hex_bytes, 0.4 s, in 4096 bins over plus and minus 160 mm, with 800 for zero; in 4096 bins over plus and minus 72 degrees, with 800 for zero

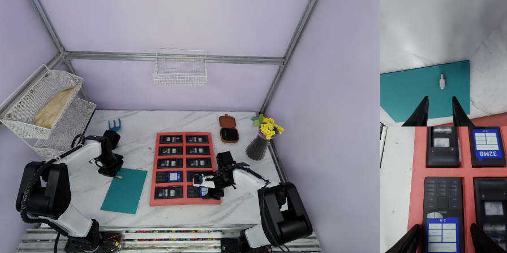R 93 817 315, -57 82 -1, -4 -1 100, 67. L -327 802 386, 0 100 -1, 27 1 96, 31. Camera 862, 3 76 65, 100 -3 0

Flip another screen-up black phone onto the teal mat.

8047FD7FE8008008004AC800800800800800800A9E
